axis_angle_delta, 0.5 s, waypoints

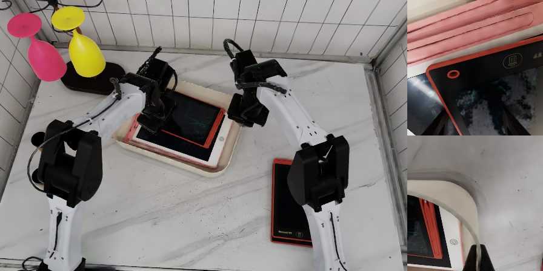R 441 -105 72, 2 7 -100, -29 -95 -7, 3. L 454 131 35, 17 -11 -98, 83 -51 21, 59. Camera 14 -3 877, 43 1 -90, 5 -100 1

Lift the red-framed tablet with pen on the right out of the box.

right position: -0.9 0.5 0.0; rotation: 0.17 0.68 0.71 2.8; gripper: 0.0
left position: 3.3 -0.9 -0.1; rotation: -0.52 -0.42 0.75 2.9; gripper: 5.9
